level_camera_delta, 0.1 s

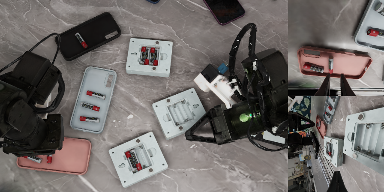R 73 652 165, -84 53 -13, 49 83 25, 0. L -213 672 149, 3 100 -4, 100 -3 7, 20. Camera 723, -3 94 35, 100 3 0

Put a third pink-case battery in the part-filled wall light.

L498507506505504500501
